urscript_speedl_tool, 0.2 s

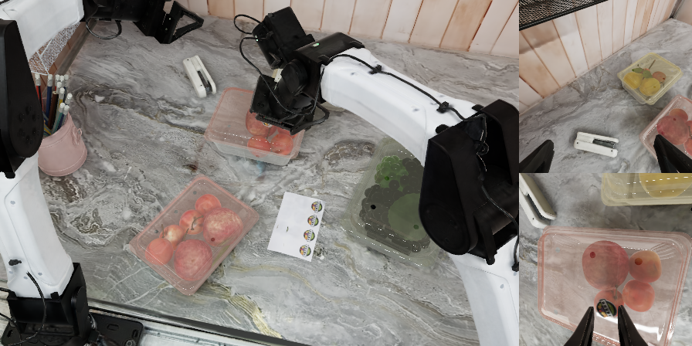R 23 627 522, -24 90 37, 94 31 -14, 24. L -133 510 669, 69 51 51, 60 -1 -80, 92. Camera 720, 0 84 54, 100 -1 0

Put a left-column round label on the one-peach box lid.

speedl(in_tool([0.004, -0.004, -0.009, 0.01, 0.01, 0.00]), a=5) # right
rq_move(167) # right
speedl(in_tool([0.000, 0.000, 0.000, 0.00, 0.00, 0.00]), a=5) # left
rq_move(2) # left
